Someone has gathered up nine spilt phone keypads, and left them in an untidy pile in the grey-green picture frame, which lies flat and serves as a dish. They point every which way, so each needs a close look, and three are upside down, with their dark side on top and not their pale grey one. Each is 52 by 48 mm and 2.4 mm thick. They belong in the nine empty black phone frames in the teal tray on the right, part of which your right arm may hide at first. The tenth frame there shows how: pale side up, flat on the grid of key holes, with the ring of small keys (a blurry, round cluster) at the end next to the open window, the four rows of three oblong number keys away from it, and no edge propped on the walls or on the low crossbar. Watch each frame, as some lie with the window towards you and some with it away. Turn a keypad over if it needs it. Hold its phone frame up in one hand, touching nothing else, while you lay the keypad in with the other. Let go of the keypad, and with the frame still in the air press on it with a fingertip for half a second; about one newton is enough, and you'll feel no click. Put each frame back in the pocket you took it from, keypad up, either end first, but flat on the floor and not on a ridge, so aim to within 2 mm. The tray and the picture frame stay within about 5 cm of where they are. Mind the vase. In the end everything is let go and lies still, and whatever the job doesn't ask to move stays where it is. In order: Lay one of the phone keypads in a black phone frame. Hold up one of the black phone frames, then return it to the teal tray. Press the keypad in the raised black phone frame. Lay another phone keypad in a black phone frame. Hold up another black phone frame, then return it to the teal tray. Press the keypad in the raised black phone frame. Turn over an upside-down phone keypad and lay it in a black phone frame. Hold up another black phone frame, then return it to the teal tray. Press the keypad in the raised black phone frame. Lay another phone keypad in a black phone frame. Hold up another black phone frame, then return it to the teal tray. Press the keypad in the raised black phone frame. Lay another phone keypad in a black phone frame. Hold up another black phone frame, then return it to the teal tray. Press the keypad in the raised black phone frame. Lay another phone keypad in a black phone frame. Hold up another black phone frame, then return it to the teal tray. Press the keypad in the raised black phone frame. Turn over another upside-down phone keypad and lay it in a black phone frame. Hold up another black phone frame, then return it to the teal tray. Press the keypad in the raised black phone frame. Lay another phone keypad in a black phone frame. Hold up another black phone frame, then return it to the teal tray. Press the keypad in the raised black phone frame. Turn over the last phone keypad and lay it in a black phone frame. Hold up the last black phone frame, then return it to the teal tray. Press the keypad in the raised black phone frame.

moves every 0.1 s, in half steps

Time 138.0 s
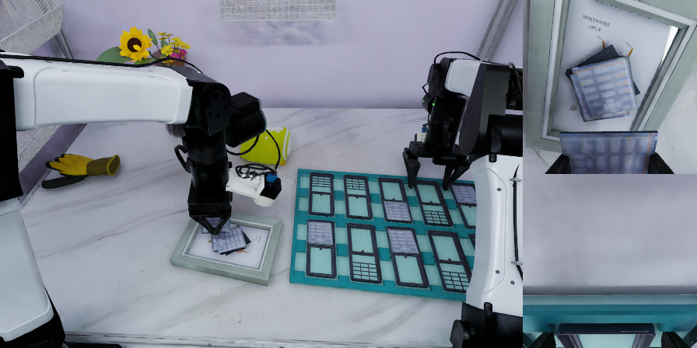C543 R589639386495595469599501488069 L477616349494600497509498400051

L505472507507498495500
L506474506506498497500
L502484504
L499496502
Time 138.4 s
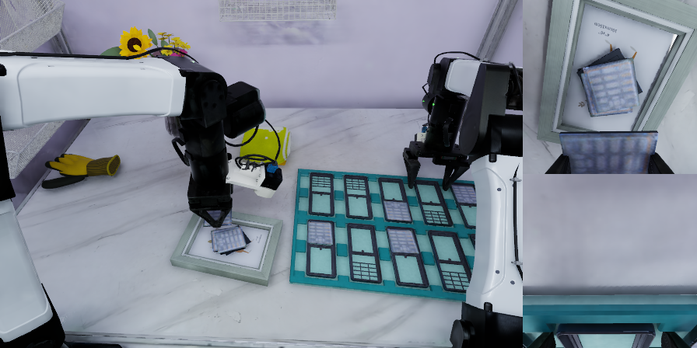C543 R589639386495595469599501488069 L478612350496600500510501401051

L496502500
L497504501
hold
hold
